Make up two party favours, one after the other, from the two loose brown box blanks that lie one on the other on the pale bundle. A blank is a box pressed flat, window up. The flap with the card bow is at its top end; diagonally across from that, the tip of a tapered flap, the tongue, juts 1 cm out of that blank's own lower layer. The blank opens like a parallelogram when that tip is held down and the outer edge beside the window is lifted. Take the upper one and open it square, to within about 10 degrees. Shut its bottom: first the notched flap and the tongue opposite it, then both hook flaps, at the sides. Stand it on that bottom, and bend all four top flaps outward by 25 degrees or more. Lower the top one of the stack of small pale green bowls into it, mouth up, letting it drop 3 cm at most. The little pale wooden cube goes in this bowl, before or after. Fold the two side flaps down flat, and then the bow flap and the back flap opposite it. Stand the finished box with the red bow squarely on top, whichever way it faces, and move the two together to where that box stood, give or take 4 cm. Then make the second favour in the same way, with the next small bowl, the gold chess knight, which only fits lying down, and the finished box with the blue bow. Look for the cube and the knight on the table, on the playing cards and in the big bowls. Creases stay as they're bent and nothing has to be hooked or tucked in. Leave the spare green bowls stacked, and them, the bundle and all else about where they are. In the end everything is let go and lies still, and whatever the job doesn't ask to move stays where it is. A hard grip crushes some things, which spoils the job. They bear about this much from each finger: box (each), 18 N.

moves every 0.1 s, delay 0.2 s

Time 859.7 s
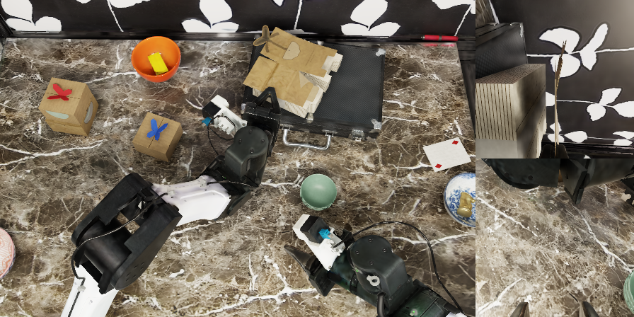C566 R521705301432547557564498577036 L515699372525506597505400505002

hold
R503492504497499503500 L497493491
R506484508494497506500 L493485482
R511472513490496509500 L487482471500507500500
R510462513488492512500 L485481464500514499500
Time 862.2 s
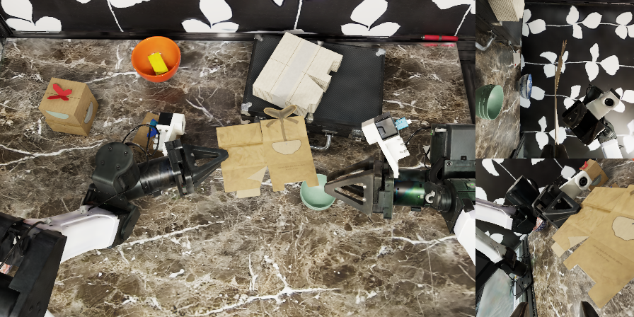C566 R533674316403520517526569567036 L491688333595502531501400502002

R500498499 L497503478501514499500
L495503480501513500500
L494503482500512500500
L494504482500511500500
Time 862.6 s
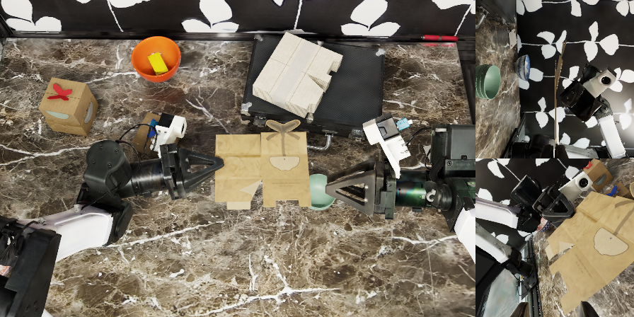C566 R533673315403518515524571566036 L489687329598500519500400501002

L494504483499511500500
L495504484499510500500
L496504487499508500500
L498505490499506500500
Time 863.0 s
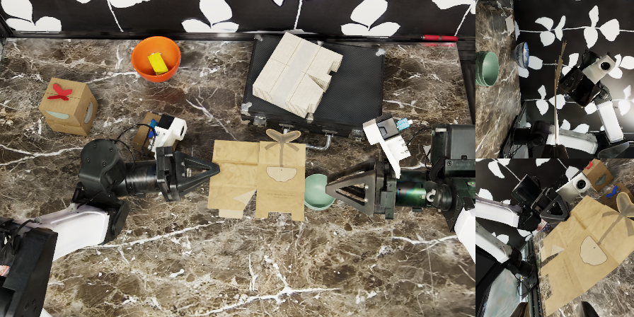C566 R533673315403518515524571566036 L488687326599499511499400500002

L498505492498504500500
L498505494498503500500
L498505495498503500500
L498505495
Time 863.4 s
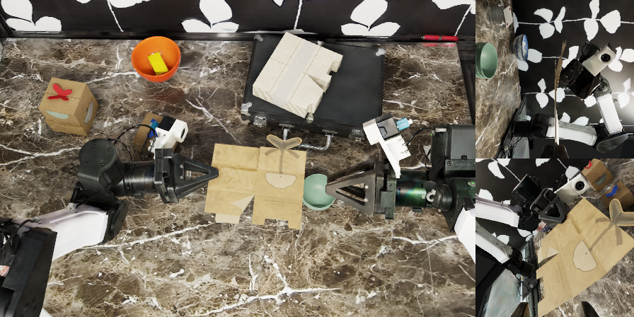C566 R533673315403518515524572566036 L487687325600499507499400499002

L498505496
L499505497
L500504498
L500503500
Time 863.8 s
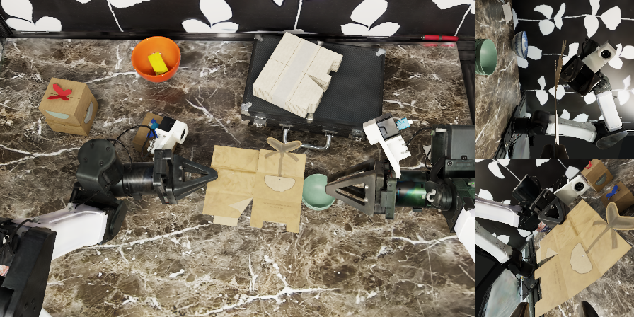C566 R533673315403518515524572566036 L487687324600499505499400500002

L500503501
L500503501
L500503501
L500502501
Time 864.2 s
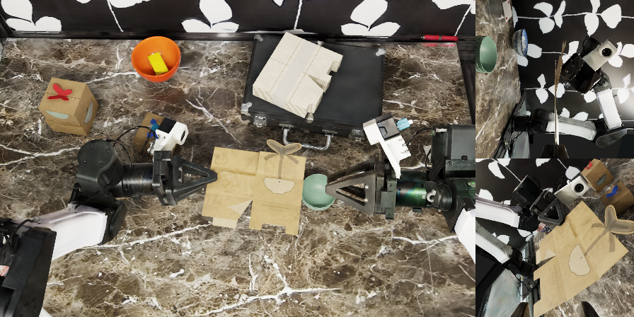C566 R533673315403518515524572566036 L487687323600499504499400500002

hold
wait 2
R499503501496500501500
R498506501492501502500
R497510502486501504500
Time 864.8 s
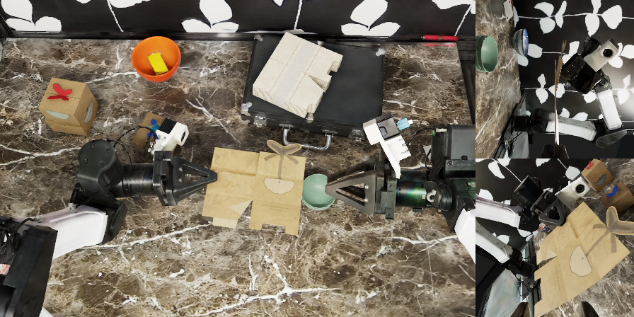C566 R533673315403518515524572566036 L487687323600499504499400501002

R495514501481502506500
R494515500479501507500
R494514500479501508500
R493508500482500508500
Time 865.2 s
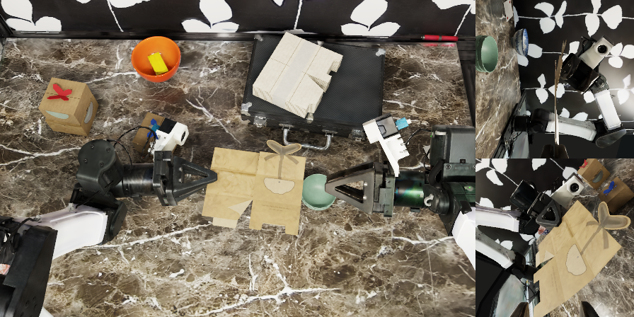C566 R533676316403517517524579556036 L487687323600499504499400501002

R493507500484499508500
R493506499485499508500
R493506499486499507500
R493507499486498507500
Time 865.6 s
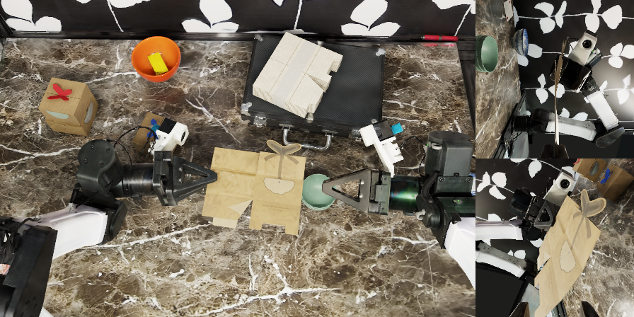C566 R533679317402513518520590540036 L487687323600499504499400501002

R493506500487498506500
R493507500487498506500
R493508499487498506500
R493508498487499506500
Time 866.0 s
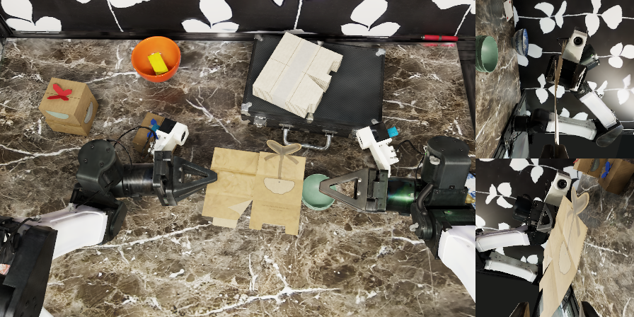C566 R532681318402509518514595527036 L487687323600499504499400501002

R494507498488499505500
R494505498489499505500
R494505499489499505500
R493508499488499505500
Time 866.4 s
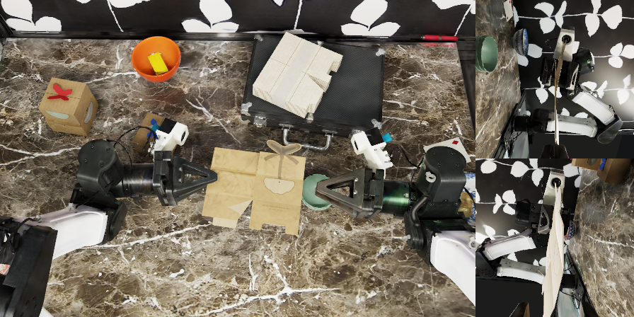C566 R531684318402506517509599513036 L487687323600499504499400501002

R493508499488500505500
R495504498492500504500
R496501498496500502500
R493499499
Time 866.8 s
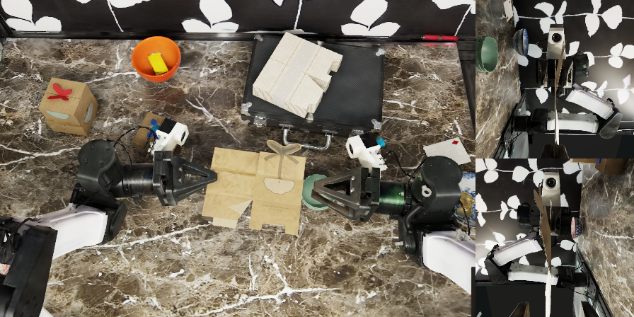C566 R530687318401503516503600500036 L487687323600499504499400501002

R490501499
R486501500
R485501502
R486501504
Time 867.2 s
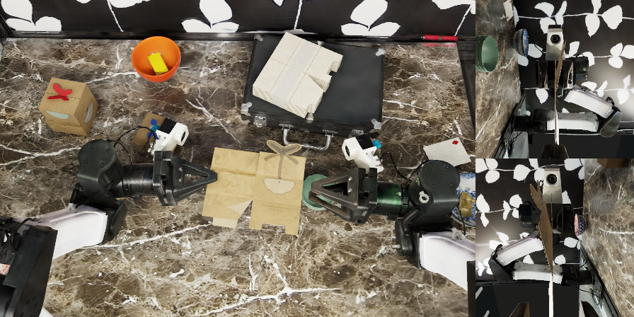C566 R528686317401502515502600498036 L487687323600499504499400501002

R490501505502503500500
R491500506502503500500
R490500507502503500500
R488500506
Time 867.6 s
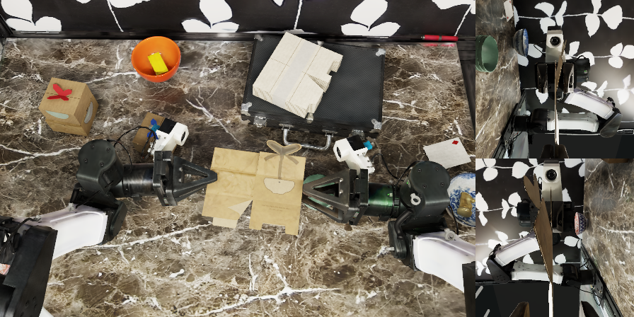C566 R525686317401503514502600497036 L487687323600499504499400501002

R488500506
R491501506
R494501506
R496502506
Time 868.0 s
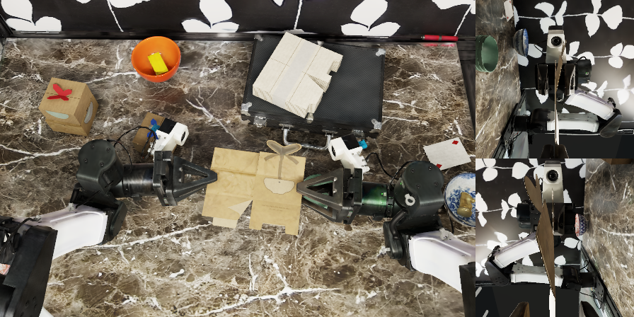C566 R522686317401503514502600498036 L487687323600499504499400501002

R496501506
R496502505
R496501504
R497501503
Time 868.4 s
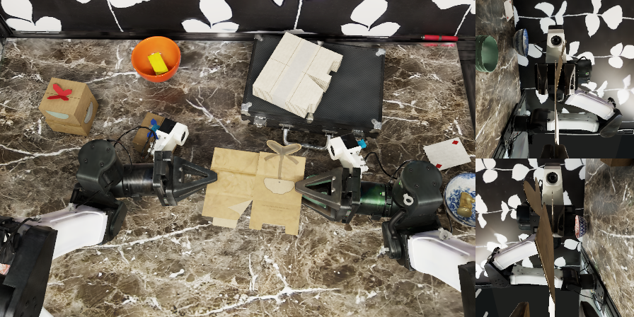C566 R522686318401503515502600498036 L487687323600499504499400501002

R498500502
R499499502
hold
hold
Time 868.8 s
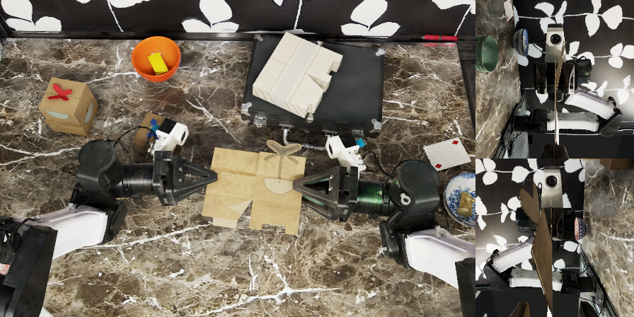C566 R521686319401503516502600498036 L487687323600499504499400501002

hold
hold
R500501499499499500470
R500501499499499500470
R500501499499499500486
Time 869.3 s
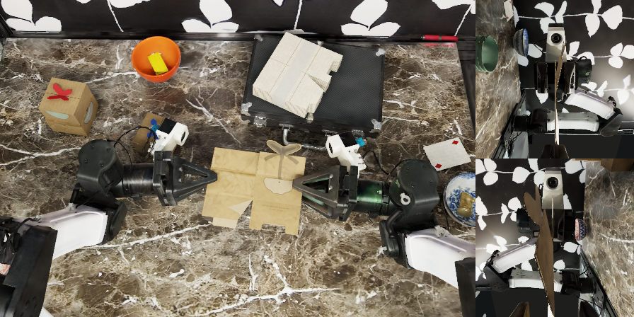C566 R521686319401503517502600499028 L487687323600499504499400501002

hold
hold
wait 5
L500500500501500500528
L500500500501500500528
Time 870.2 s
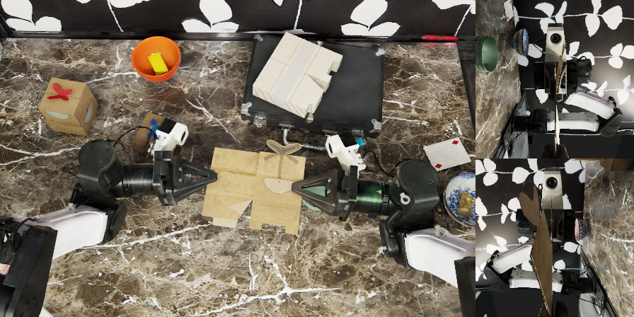C566 R521686319401503517502600498002 L487687323600499504499400501002

L500500500500500500515
hold
hold
hold
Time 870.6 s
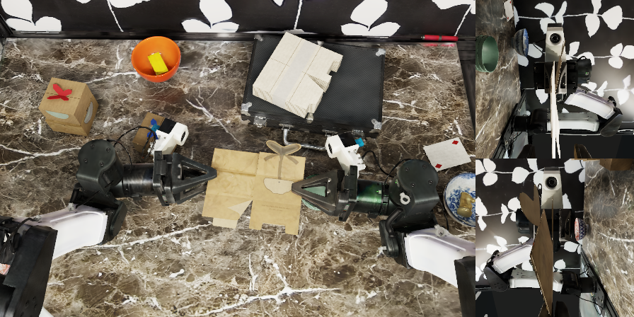C566 R521686319401503516502600498002 L487687323600499504499400501030

L490500499501495500500
L480500499500491500500
L473495498504488502500
L472482499511487504500
L480474499516489507500
L486477498517491510500
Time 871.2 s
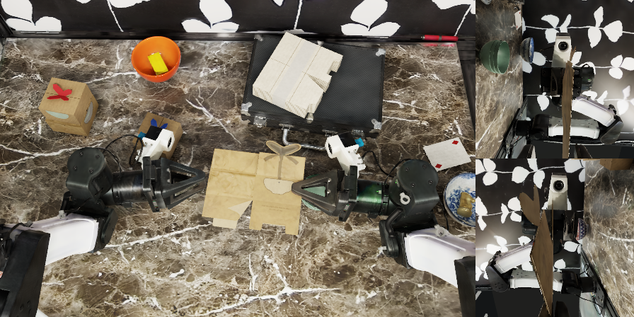C566 R521686319401503516502600498002 L481689324599501514501400503030

R499500500501505500500 L490483498515491513500
R497500500501509500500 L490485500515491514500
R495500498501516500500 L491485503516490516500
R494499497501523500500 L494487504517490517500
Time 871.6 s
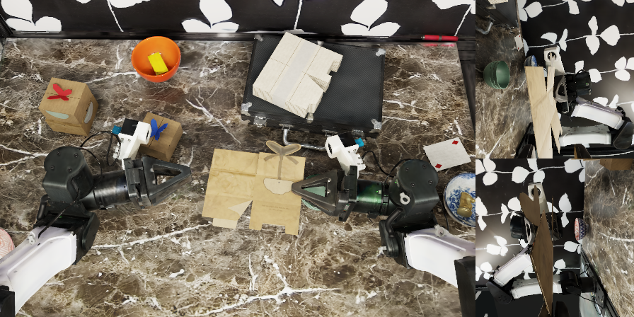C566 R521686319402503517502600498002 L476681323597505524509401485030

R495498500501528500500 L497493505516489519500
R497499505501531500500 L501496505515489519500
R499502509500533500500 L503497504515489520500
R501505510498534500500 L503496505516489520500
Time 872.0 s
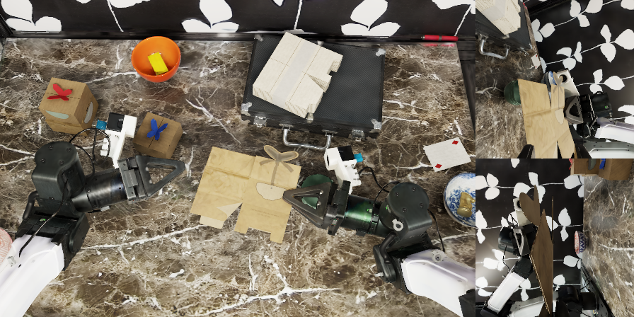C566 R517686316405503532503600499002 L474678324592515536526408471030

R503506511498535500500 L501494505513491515500
R506505512498536500500 L499492505510494509500
R508505513498537500500 L498491504506497505500
R511505513498537500500 L499488502505499502500
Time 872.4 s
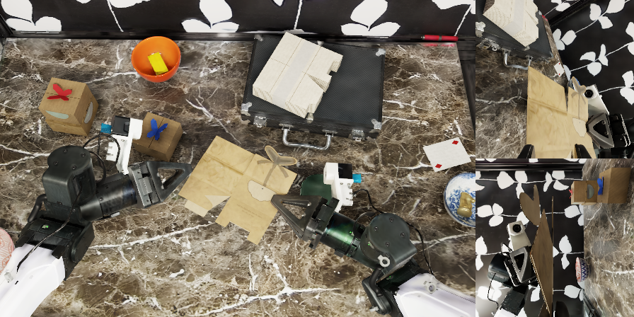C566 R512686314416503554503600500002 L475679324585526546544418464030

R515505513499530500500 L501486501505500501500
R516505513499530500500 L501485501505500500500
R514506511499531499500 L502486500505500499500
R511503507500525500500 L502490499503501499500
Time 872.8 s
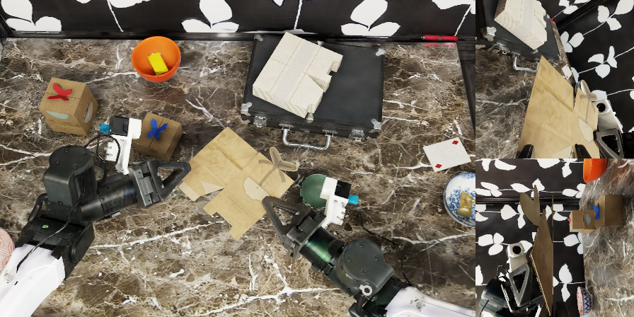C566 R510686315432503573504600499002 L474680325583528548548420464030

R512496509501519502500 L502495499
R515491511502514503500 L501497500
R512491509502510503500
R509493506502507503500
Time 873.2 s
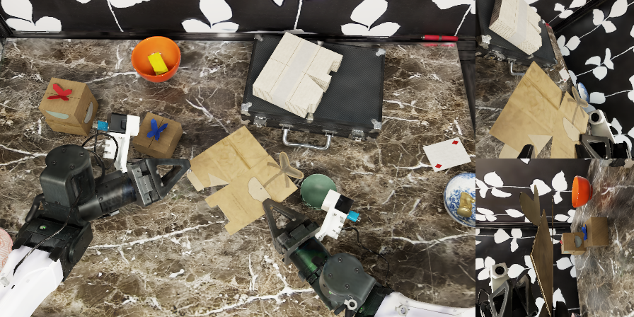C566 R510689315445507584507600497002 L475677325583526549547421461030

R506493505502505503500
R504494503501503502500
R502497502
hold
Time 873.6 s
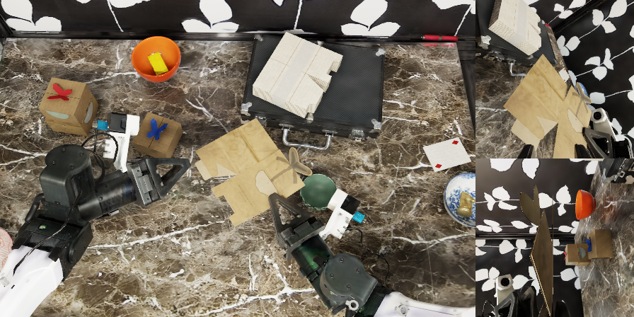C566 R513688317451504587505600498002 L475677325583526549547421461030

hold
hold
hold
hold
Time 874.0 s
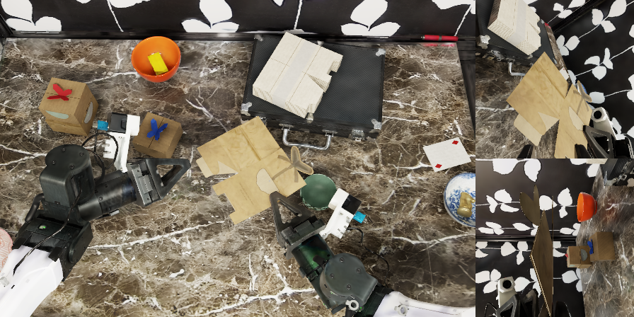C566 R513687317452504588504600498002 L475677325584526549547421461030

hold
R499502499
R499502499
hold
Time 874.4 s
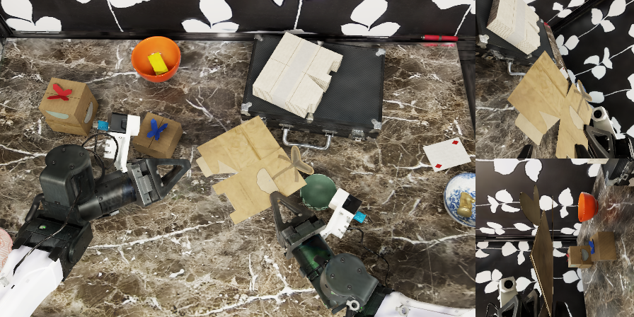C566 R513687317452503588504600498002 L475677325584526548547421461030

hold
hold
hold
hold
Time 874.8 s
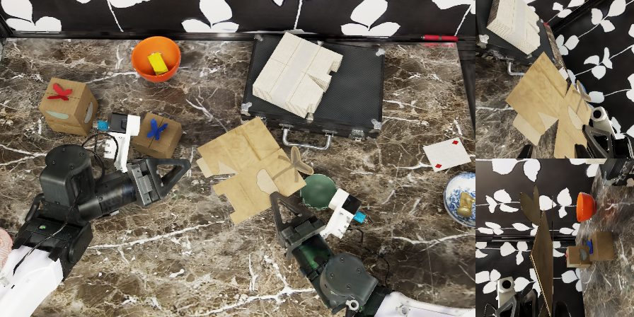C566 R513687317452504588504600498002 L475677325584526548547421461030

L500503500498499497500
L501506500495499493500
L501511500491498487500
L502519499486498483500
L502522498483497481500
L501517499484497479500
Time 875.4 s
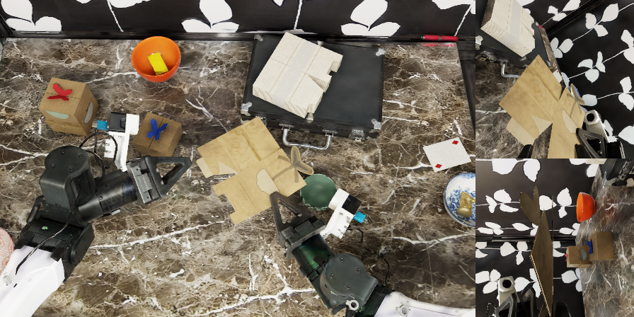C566 R513687317452504588504600498002 L476677325585521548541416464030

L501511500486496479500
L501509500487497479500
L500507500488496480500
L500507499489497480500
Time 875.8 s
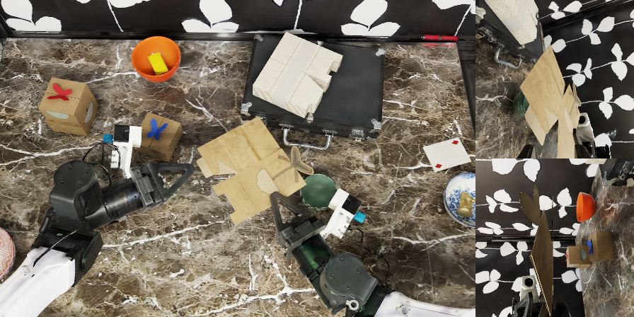C566 R513687317452504588504600498002 L477684325587515547526405481030

L500507498489497481500
L499507498489497481500
L499502497493497486500
L498498497496497491500
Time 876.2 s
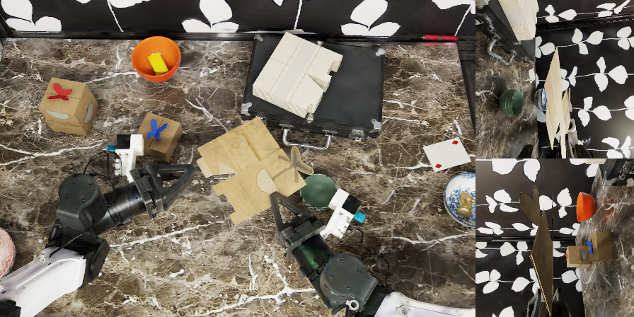C566 R513687317452504588504600498002 L477688326587506549510401495030

L500496499499498495500
L502500501499498497500
L505503503498498498500
L507505505497498499500
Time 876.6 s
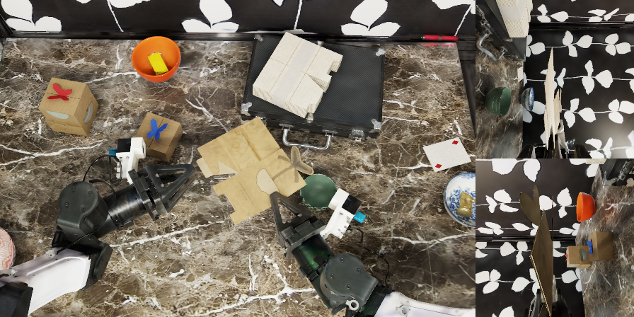C566 R513687317452504588504600498002 L477687325587500549501400498030

L507504507498497499500
L506502508499496499500
L505503508499496500500
L504503508499496500500
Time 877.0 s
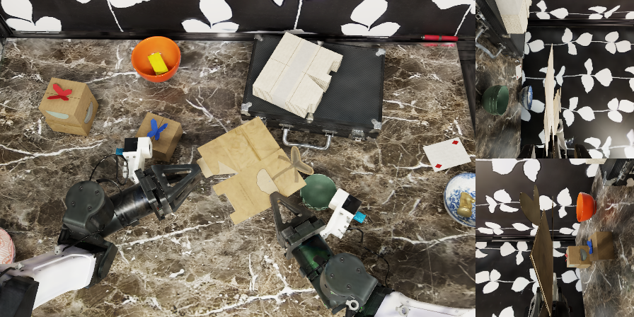C566 R513687317452504588504600498002 L480688326588500548501400499030

L503502508499497500500
L501504506498497500500
L499505504498497500500
L498505503498497500500
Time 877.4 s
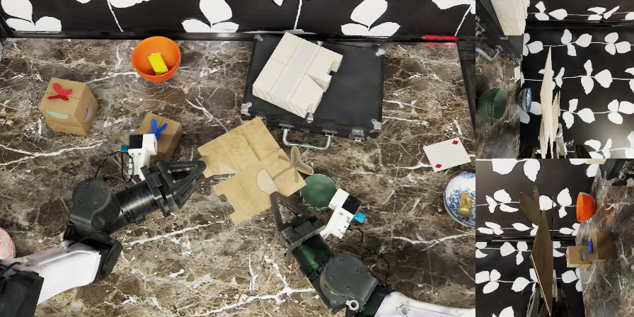C566 R513687317452504588504600498002 L482687327587500548500400498030

L499505503498497500500
L499505503498497500500
L499505502498498500500
L498503501
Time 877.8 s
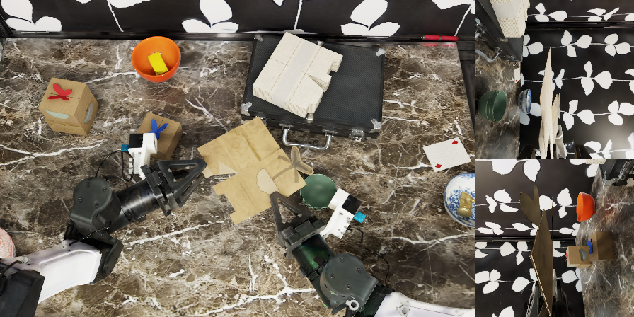C566 R513687317452504588504600498002 L482687328587500549500400499030

L499502500
hold
hold
hold
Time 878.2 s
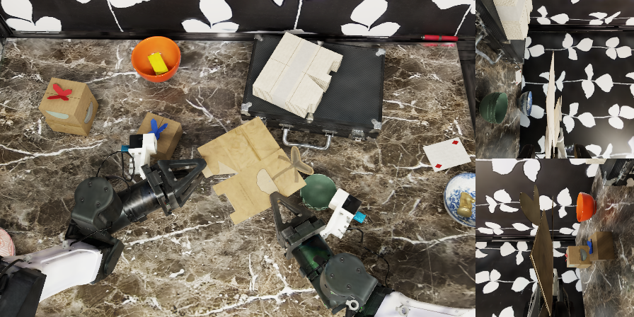C566 R513687317452504588504600498002 L482688328586500551500400500030

L499502499
L500502499
L500502499
L500502499
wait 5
L500500500500500500476
L499500500500500500476
L500500500500500500488
hold
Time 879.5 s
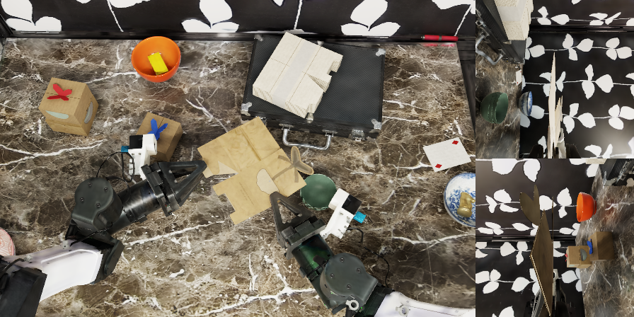C566 R513687317452504588504600498002 L482688328586500551500400500010

hold
hold
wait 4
R500498500500500500512 L500497500507500504500
R500495500500500500512 L500494499514500509500
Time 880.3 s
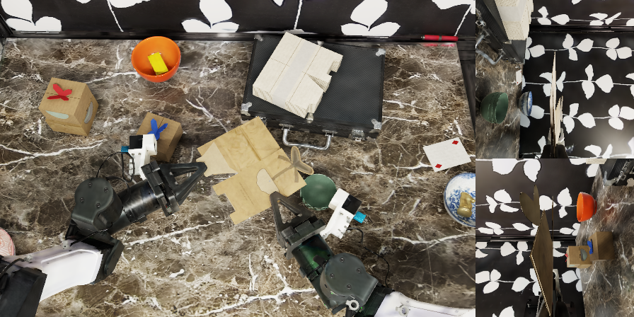C566 R513687317452504588504600498002 L482688328586501551500400500002

R500492500500500500520 L500491499520500512500
R500492501500500499514 L500489498524500515500
R499493501499500498521 L501486498526500515500
R498495501498500498514 L502486498527500516500
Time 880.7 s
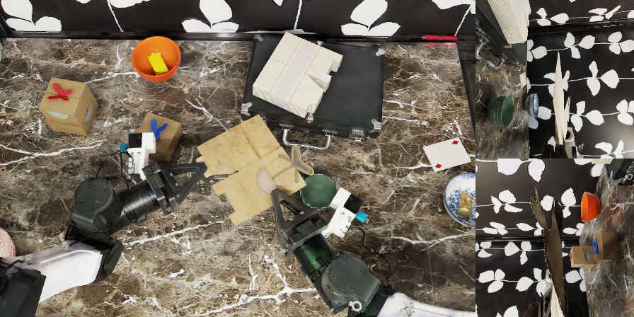C566 R513685317452502588502600499023 L482688328586501551507401490002

R498496501498500497520 L503486497527500516500
R499497501498500497514 L504486497527500517500
R499497501498500497521 L504485496527500517500
R499496501498500497514 L504486497527500517500
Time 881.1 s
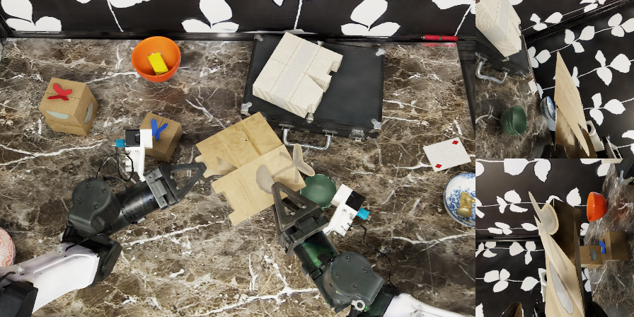C566 R513681317452501588501600500050 L482686327586500551520408466002

R497495501498497497520 L505486497527500517500
R496495502498493497514 L505487496527500517500
R494496502498490497520 L506486496527500516500
R493496501498489497513 L506485496528501516500
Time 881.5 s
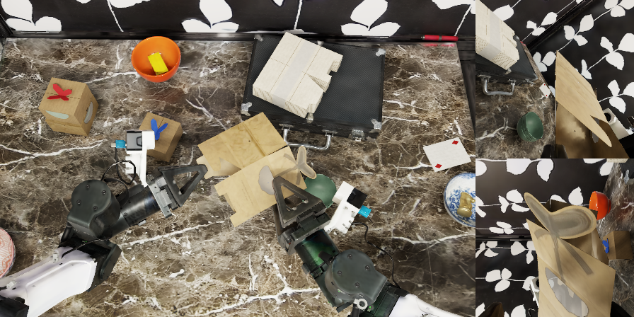C566 R513678317451501587502600500076 L483684326586501550532423446002

R490500499498487497507 L506486495528501516500
R490502498498486497500 L506486494528501516500
R490504498499486498500 L506486493528500516500
R490503498499486498500 L506487493528500516500
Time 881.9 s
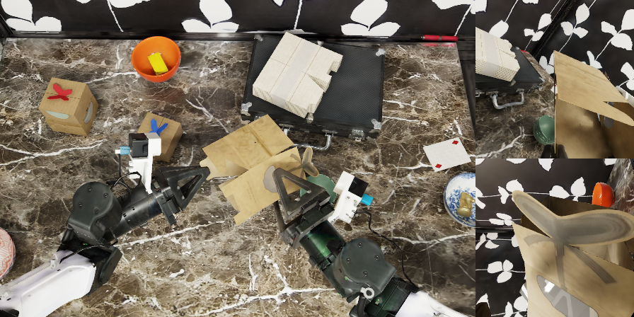C566 R513675318444502583502600499092 L484682324587501550541444428002

R489501497499486499500 L505490493527500517500
R489501498499485499500 L505493493526500517500
R489501498499485499500 L505495492526500517500
R489502498499485499500 L506496491526500517500
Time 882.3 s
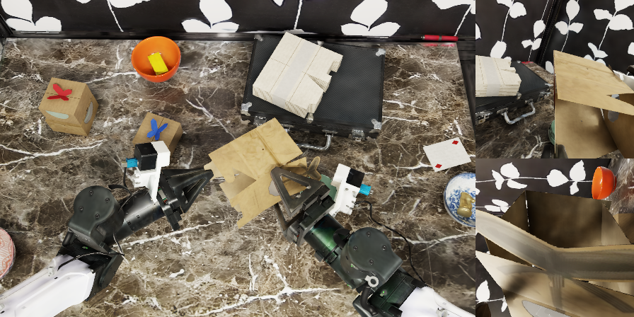C566 R512676318435503576503600499093 L485679322587499549547470417002

R490502497499489499500 L504498493519500512500
R492501497499492499500 L502499495511500508500
R494500497500495500500 L500500498505500505500
R496500500 L500499498503500503500
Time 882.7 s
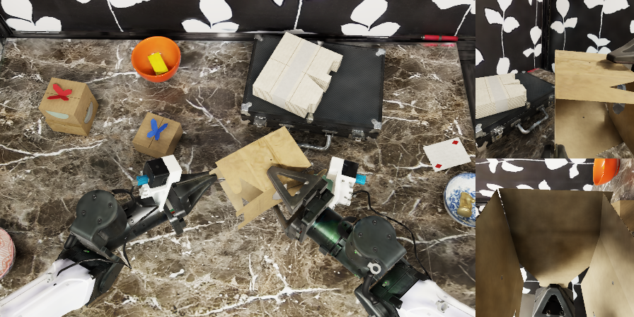C566 R510676318427504569503600498093 L487678320588499548548496412002

R497500501 L500498498
R498500502 L500498498
R499499502 L500497498
L500498499
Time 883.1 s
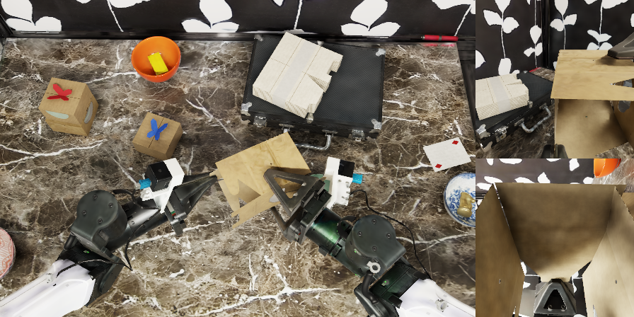C566 R509676318425504566504600498093 L487679320588500548548500412002

hold
hold
hold
hold
